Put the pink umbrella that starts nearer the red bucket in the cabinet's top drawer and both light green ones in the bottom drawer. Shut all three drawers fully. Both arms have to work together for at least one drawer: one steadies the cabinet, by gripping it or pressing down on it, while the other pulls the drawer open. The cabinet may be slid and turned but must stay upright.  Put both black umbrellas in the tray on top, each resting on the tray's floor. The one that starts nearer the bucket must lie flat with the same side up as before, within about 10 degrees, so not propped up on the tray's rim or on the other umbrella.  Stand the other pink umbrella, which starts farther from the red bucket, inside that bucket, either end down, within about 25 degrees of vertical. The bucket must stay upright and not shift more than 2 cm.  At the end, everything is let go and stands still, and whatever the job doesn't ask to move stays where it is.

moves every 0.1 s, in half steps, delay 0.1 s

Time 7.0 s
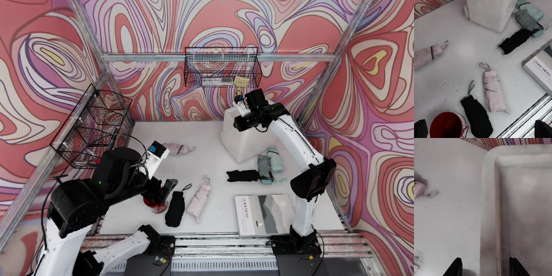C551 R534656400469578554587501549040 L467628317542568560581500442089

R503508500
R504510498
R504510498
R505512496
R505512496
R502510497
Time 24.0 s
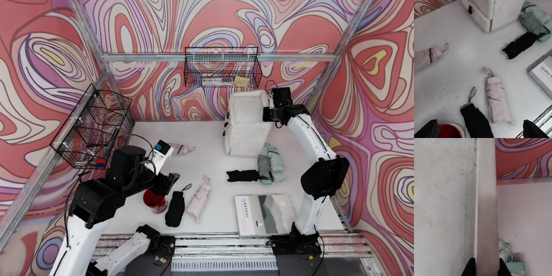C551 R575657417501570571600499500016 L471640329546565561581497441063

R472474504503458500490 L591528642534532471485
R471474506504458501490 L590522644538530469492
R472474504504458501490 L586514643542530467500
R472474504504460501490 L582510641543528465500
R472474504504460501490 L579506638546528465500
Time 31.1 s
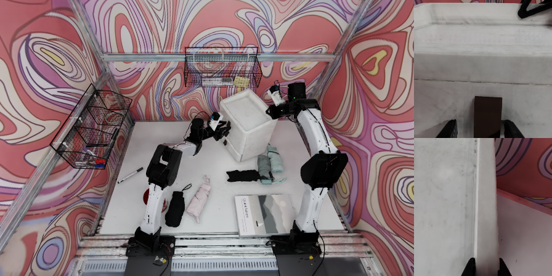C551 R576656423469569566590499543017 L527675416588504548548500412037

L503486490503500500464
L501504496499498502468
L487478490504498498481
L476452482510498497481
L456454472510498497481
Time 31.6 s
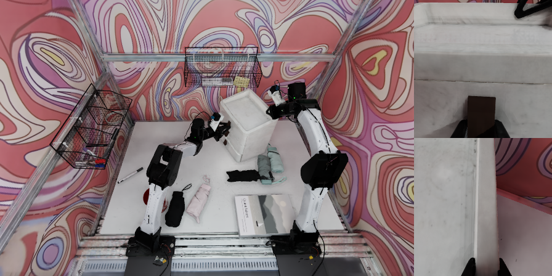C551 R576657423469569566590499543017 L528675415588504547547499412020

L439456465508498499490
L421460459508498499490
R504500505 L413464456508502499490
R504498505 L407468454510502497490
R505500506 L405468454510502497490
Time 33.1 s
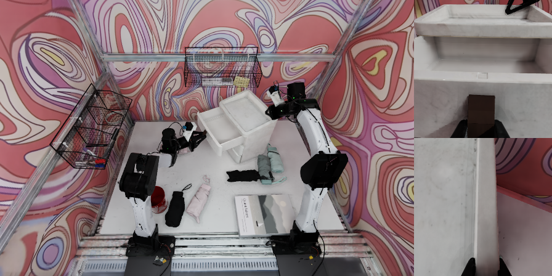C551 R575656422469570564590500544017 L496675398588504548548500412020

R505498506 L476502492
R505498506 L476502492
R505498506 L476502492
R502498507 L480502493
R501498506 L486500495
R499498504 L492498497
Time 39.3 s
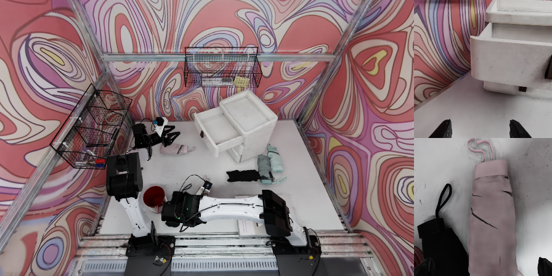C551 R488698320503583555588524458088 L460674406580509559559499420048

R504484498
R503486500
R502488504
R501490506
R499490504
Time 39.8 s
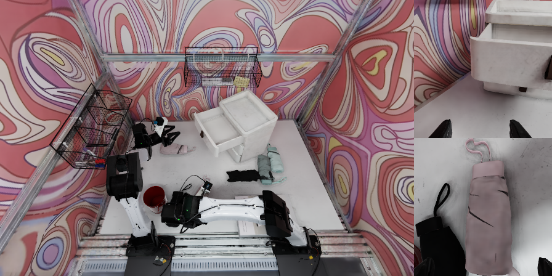C551 R489697319504583556588523459088 L460674406580509559559499420048

R499492504
R499496502
hold
hold
hold
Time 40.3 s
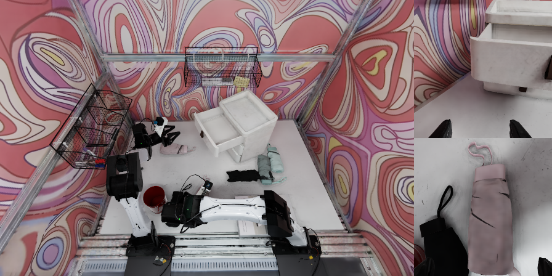C551 R489696320504582557588524459088 L460674406580509559559499420048

R499522512
R501544523
R502570534
R502588544
R499586549
R493586547
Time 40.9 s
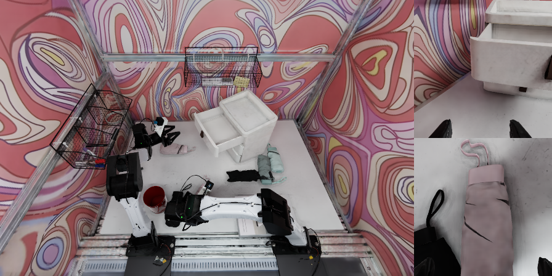C551 R491705325504582557587525458088 L460674406580509559559499420048

R491584538
R492584534
R495572521498496496500
R499560512498496493500
R500552503498496493486
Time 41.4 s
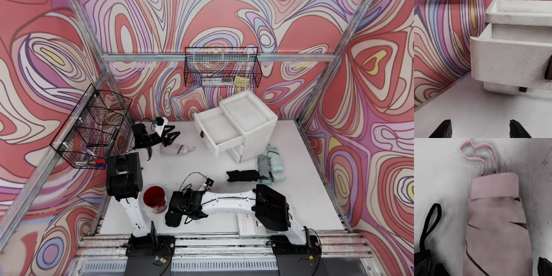C551 R489711331501582558586528458088 L460674406580509559559499420048

R504550501496496492486
R507552500497498490478
R510552500496498489485
R508550499497498490460
R508548499497498490460
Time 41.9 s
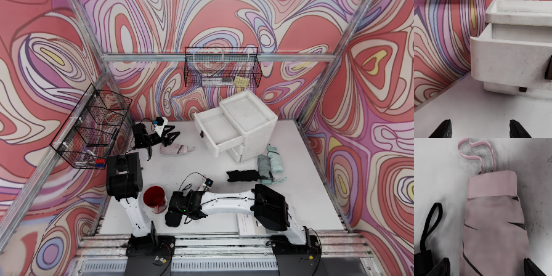C551 R489712331500582558586529459053 L460674406580509559559499420048

R507546500497498490460
R506550495492498491473
R506554492489498492488
R507556488487496490500
R508550489489496492500
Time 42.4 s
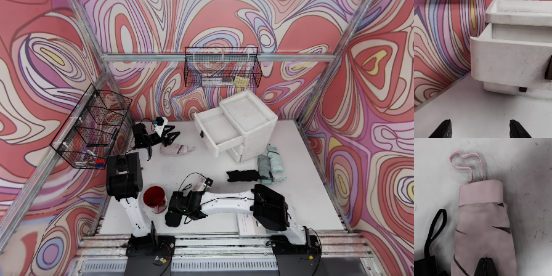C551 R488712333501579561586530460000 L460674406580509559559499420048

R508546489489498492500
R507506488490498497500
R504464488490498503500
R508426489490498500500
R513388490490498500500
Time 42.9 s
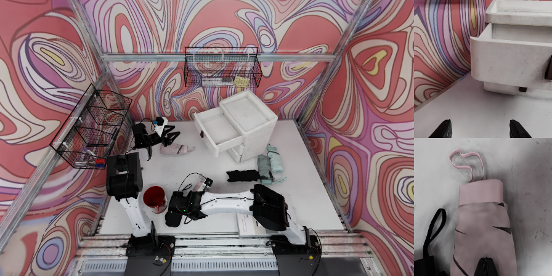C551 R489711332501581559587529459000 L460674406580509559559499420048

R532352497
R554324508
R589314521504498501500
R607318530507496500500
R617328537507494498500
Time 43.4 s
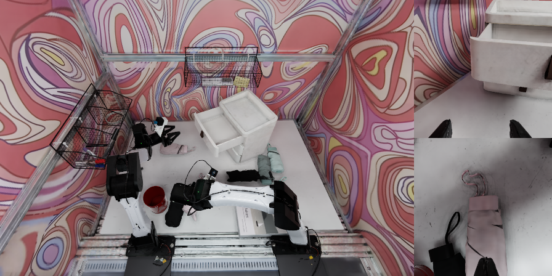C551 R495690333500583556587528459000 L460674406580509559559499420048

R617340540508492493500
R603352552508486489500
R585354563511482488500
R557370587512474484500
R538384603513466480500
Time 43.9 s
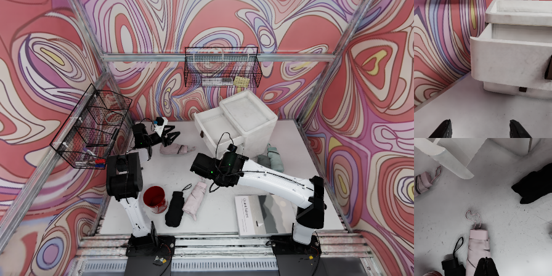C551 R512661346499581559589527464000 L460674406580509559559499420048

R522400618515458476500
R509420626514452471500
R500446632517442468500
R494456635521436468500
R490480637525428469500
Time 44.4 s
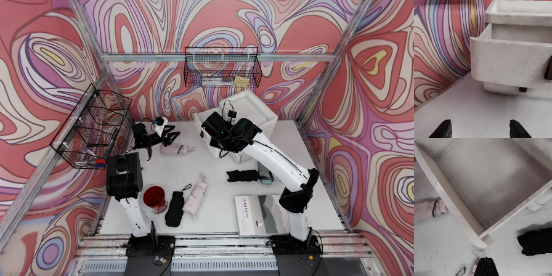C551 R515649371495577563597518485000 L460674406580509559559499420048

R476490647530420473500
R466498639532422477500
R458504631533424479500
R458498601531436485500
R460486577529448491500
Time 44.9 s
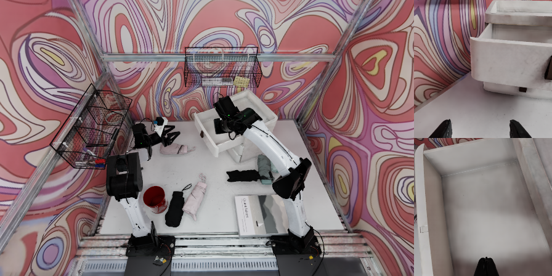C551 R514656398483574565596499527000 L460674406580509559559499420048

R468462546526464499500
R477450525522478504500
R484444515520488507500
R489444512518496509500
R492446511516498509500
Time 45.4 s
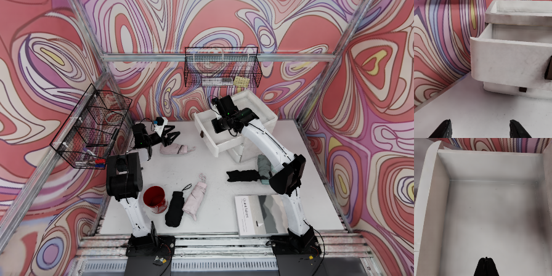C551 R511660404474573564589492545000 L460674406580509559559499420048

R494448511516500509500
R496454509513500510500
R498472506508500506500
R502480501505502504500
R503482500
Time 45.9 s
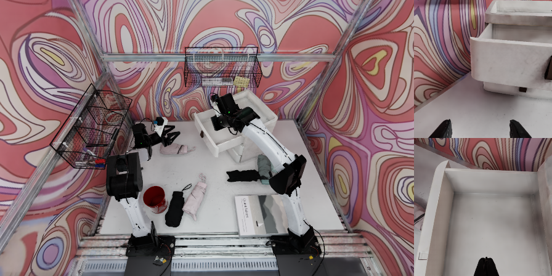C551 R509655405472568567589493545000 L460674406580509559559499420048

R504484498
R504486498
R504492498
R504492498
R504494498
R502494497
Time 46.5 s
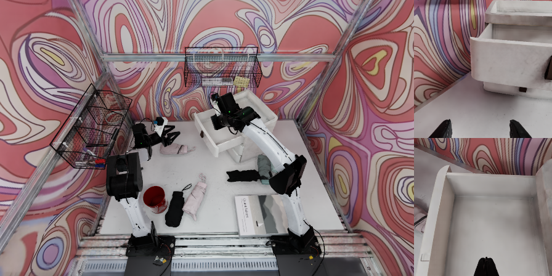C551 R509654406471567568589493545000 L460674406580509559559499420048

R504496495
R504498495
R502498497
R502502497
R500510497
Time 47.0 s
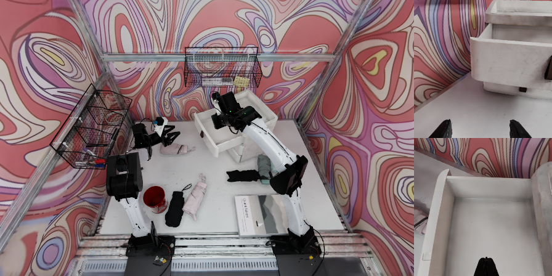C551 R510652406471566569589493544000 L460674406580509559559499420048

R498510499
R500510500
R500484470498506506522
R498456442499514512522
R490450403492528517540
R474450374489536522540
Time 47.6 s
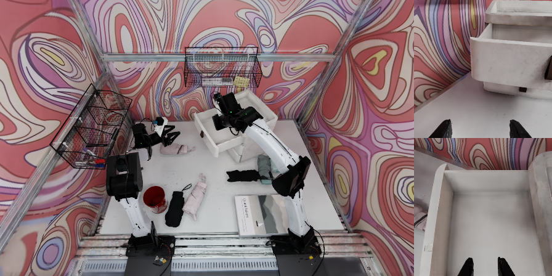C551 R510648399473566570592497539033 L460674406580509559559499420048

R465486352479546525540
R470522346471556523536
R476560351466562519522
R480582353466566519509
R476616361468566513500
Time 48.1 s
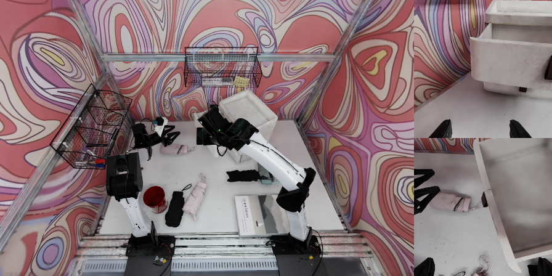C551 R499648367479573565598516513088 L460674406580509559559499420048

R470634369471564509500
R468636379477558508500
R465640387481554509500
R463658395485546504500
R458664399488542503500
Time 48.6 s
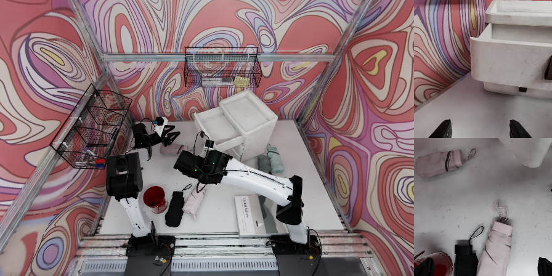C551 R491671339491582556596523482088 L460674406580509559559499420048

R456654412492536504500
R456640422494532505500
R468610442498526503500
R479590457497520500500
R494562478498514496500
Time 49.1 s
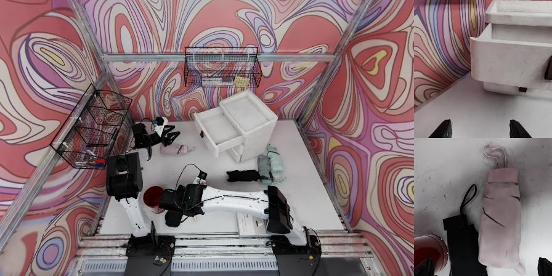C551 R482692323494585553590528466088 L460674406580509559559499420048

R503546492500510493500
R508540499500506490500
R510538500500502487500
R511538498501500486500
R511538498501500486500
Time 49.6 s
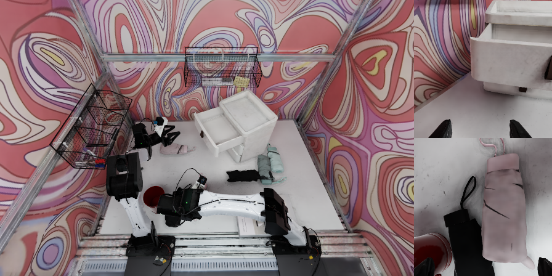C551 R481693322494585553587530462088 L460674406580509559559499420048

R511534498501500486500
R511522498501498488500
R510508500500498493500
R508498499
R504496501
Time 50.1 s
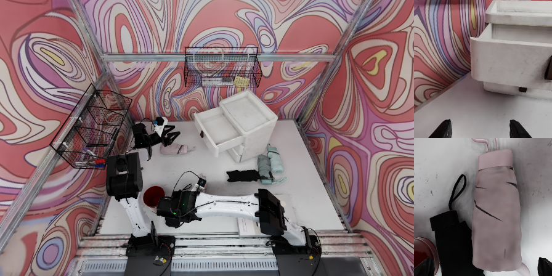C551 R482698322499585552589525461088 L460674406580509559559499420048

R503494500
R500494500
R500494500
R500494500
R500494500
R500494500
R500494500
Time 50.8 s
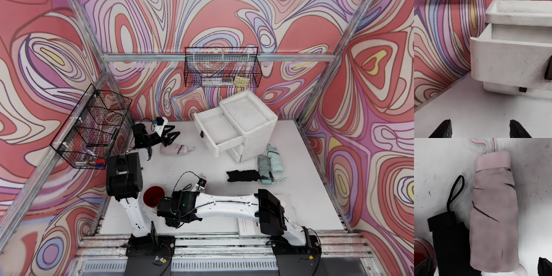C551 R483698322499585552589524462088 L460674406580509559559499420048

R500494500
R501512508500500497500
R501528518499500494500
R504550528496500492496
R502570534497500490500
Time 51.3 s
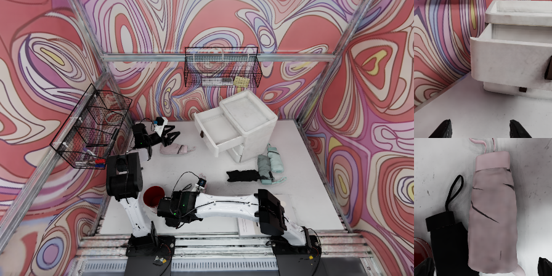C551 R483699322500585552590523463088 L460674406580509559559499420048

R503580540496502492500
R500584537495500494500
R498580533
R495574531
R493570527
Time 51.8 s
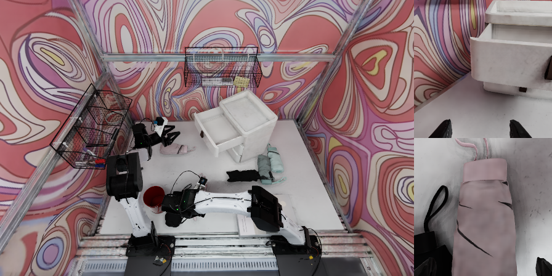C551 R486710329505585552591517463085 L460674406580509559559499420048

R491568526
R490554517
R490540510
R489530504
R492526504
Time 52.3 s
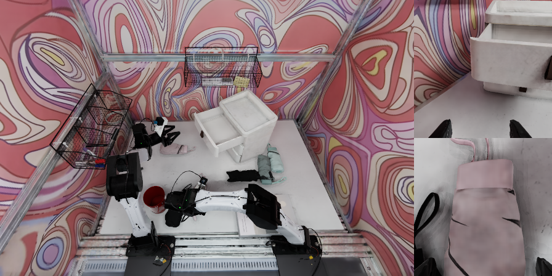C551 R486716331504585552591518464085 L460674406580509559559499420048

R495526504
R496526502
R497524500
R497516500
R497506500
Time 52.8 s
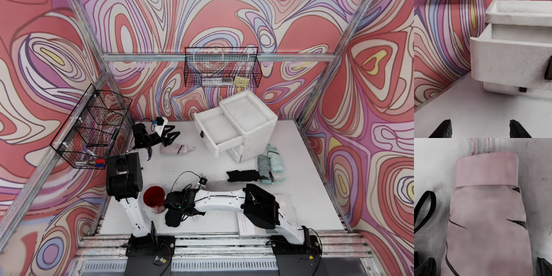C551 R485719332504586551591518463085 L460674406580509559559499420048

hold
hold
R497502500500502500487
R497502500500502500487
R497500500500502500481
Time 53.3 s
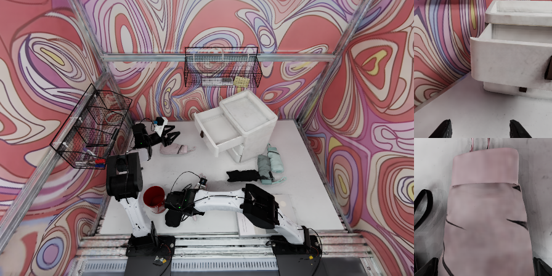C551 R485719332504586550591517463076 L460674406580509559559499420048

R499500502500502500487
R500500500502502501460
R503498500500502500460
R503498500500500500460
R503498500501500498460
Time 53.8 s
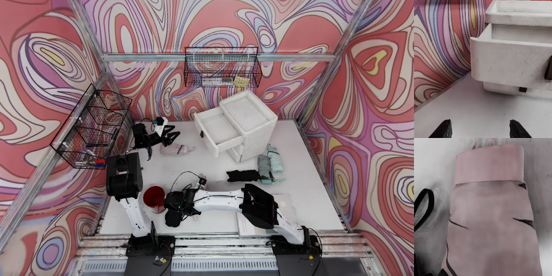C551 R485720332504586550591518463048 L460674406580509559559499420048

R503498500501500498460
R503498500501500498460
R500456500502500504490
R497414500503500510490
R502372501504498508490
R499332504506496509490
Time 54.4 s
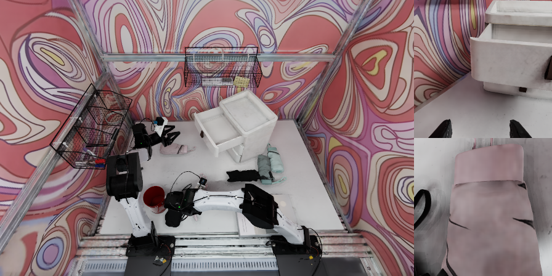C551 R486718331506587549591515462048 L460674406580509559559499420048

R506296515514480508490
R524284525522464501490
R546286539532444487490
R552288554541432481490
R554296572545430479490
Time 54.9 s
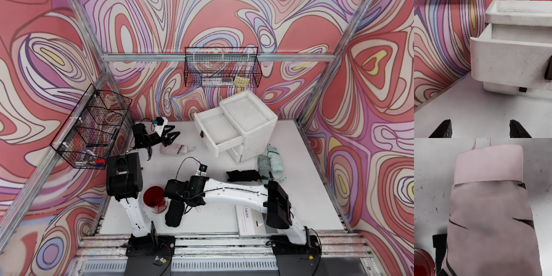C551 R487688334496584554596518479048 L460674406580509559559499420048

R556308582545432479490
R559330598540444483490
R556346609535454486490
R548380630526468489490
R535398641516478495490
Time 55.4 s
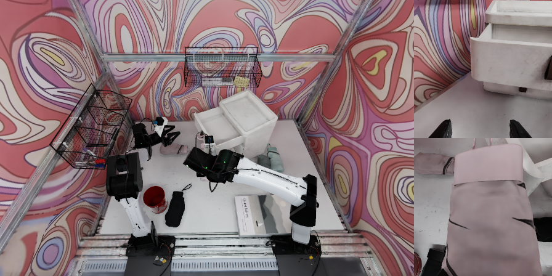C551 R501659354488575565599505513048 L460674406580509559559499420048

R530412644514480498490
R528436643511480496490
R522470638510470493490
R515482638515462494490
R500496627521454495490
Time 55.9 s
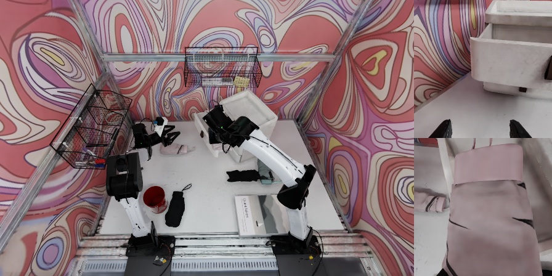C551 R513653384489575565598499519048 L460674406580509559559499420048

R483496624530448500490
R467488602532450504490
R458484583532456507490
R456466557530466510490
R457456535526476512490
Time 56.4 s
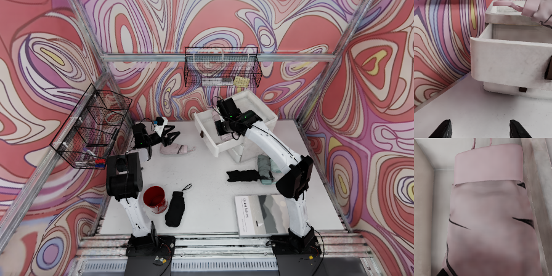C551 R516662401480574565592492538048 L460674406580509559559499420048

R463448523523484512490
R469448519522488514490
R471448519520490513490
R473450520519492514490
R477452518518494513490
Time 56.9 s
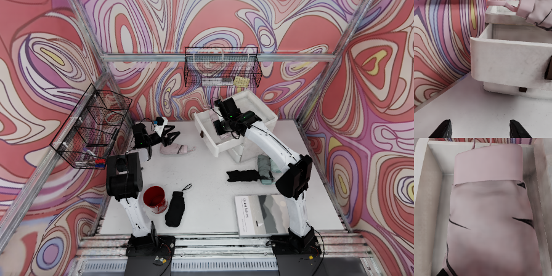C551 R514661402476572565590491543048 L460674406580509559559499420048

R481456516516496512490
R486462512514498511490
R490468507511500508490
R495474504508500506490
R500482497
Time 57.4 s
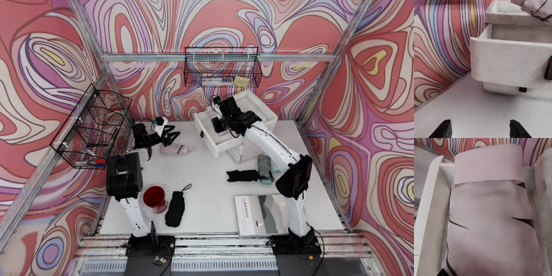C551 R511657405471566569589493544048 L460674406580509559559499420048

R501486496
R502488494
R502490494
R504490495
R505492496
R505496496
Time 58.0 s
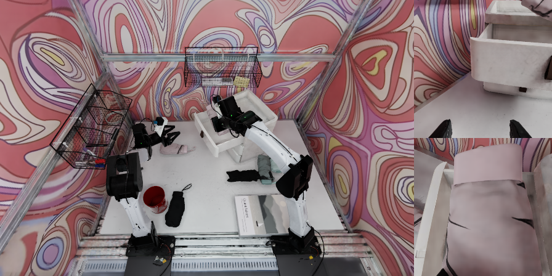C551 R511655405470565570589493544048 L460674406580509559559499420048

R504502498
R503508500
R502512501
R502512501
R502512501
R502534501489502494490
R504556501484502491490
